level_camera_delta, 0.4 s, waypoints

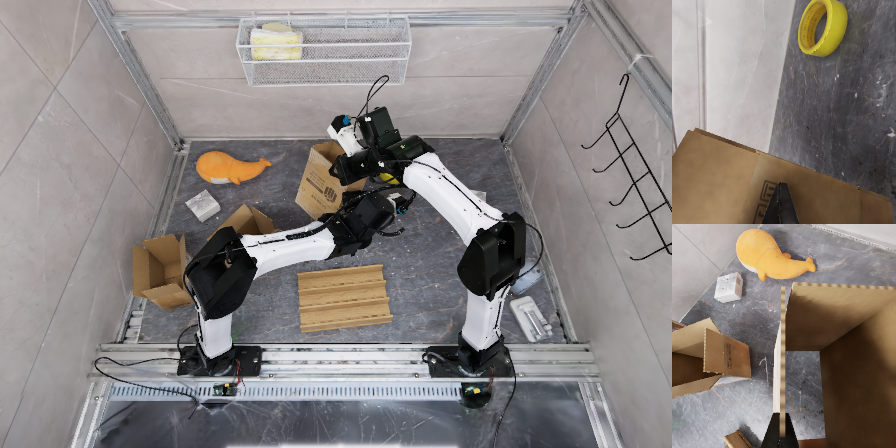R -11 674 553, -66 67 34, 69 35 64, 2. L 54 741 526, 6 44 90, 19 88 -44, 0. Camera 922, -1 86 51, 100 1 0

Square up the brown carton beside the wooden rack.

R501499500501500500498 L466469439500500500500
